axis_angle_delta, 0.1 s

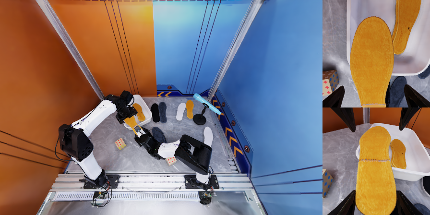R 285 97 106, 76 55 -35, 62 -77 13, 57. L 370 175 166, 22 -1 -98, 62 -77 14, 91. Camera -61 -64 788, 65 0 -76, 0 -100 -1

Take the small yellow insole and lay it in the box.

right gripper: 4.6
left position: -0.7 -0.4 -2.2; rotation: -0.16 0.76 -0.62 3.3; gripper: 9.2
